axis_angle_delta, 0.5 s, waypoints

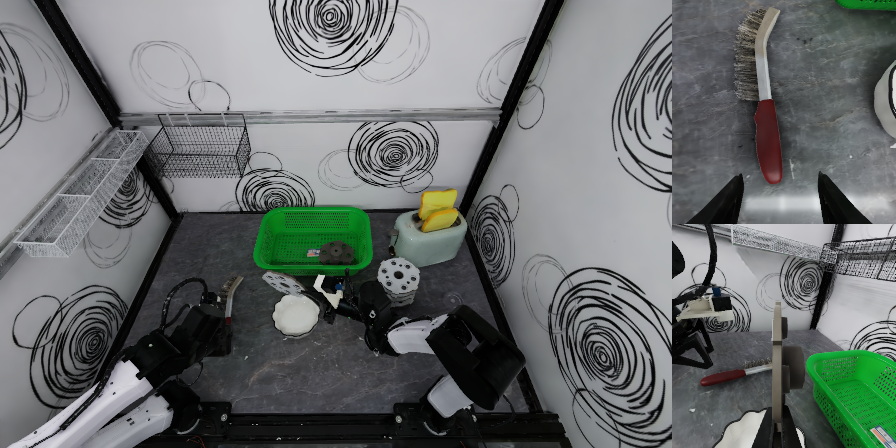R 247 15 192, 34 94 -1, 93 -34 14, 6. L 175 249 96, 57 -1 -82, 1 -100 1, 56. Camera -148 -69 882, 67 1 -74, 0 -100 -1

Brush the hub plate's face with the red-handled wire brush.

right position: -0.4 -1.1 -0.7; rotation: 0.36 0.93 0.00 57.3; gripper: 0.0
left position: -0.1 1.4 -2.3; rotation: 0.06 -0.04 1.00 6.9; gripper: 5.7
